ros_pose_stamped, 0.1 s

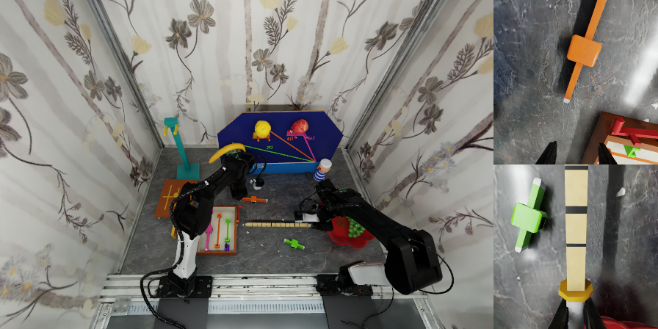R 213 -214 84, 0 18 -98, 100 -1 0, 14. L 360 107 90, 6 0 -100, -97 -22 -6, 38. Camera -119 86 912, 63 -2 -78, -1 -100 1
right_pose: {position: {x: 0.2132, y: -0.2142, z: 0.0845}, orientation: {x: -0.709, y: -0.699, z: -0.065, w: 0.066}}
right_gripper: {position: 0.0135}
left_pose: {position: {x: 0.3601, y: 0.1070, z: 0.0898}, orientation: {x: -0.781, y: 0.624, z: -0.024, w: 0.019}}
left_gripper: {position: 0.0380}

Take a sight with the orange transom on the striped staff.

right_pose: {position: {x: 0.2132, y: -0.2142, z: 0.0847}, orientation: {x: -0.709, y: -0.699, z: -0.064, w: 0.065}}
right_gripper: {position: 0.0000}
left_pose: {position: {x: 0.3641, y: 0.0851, z: 0.0843}, orientation: {x: -0.726, y: 0.688, z: -0.006, w: 0.008}}
left_gripper: {position: 0.0372}
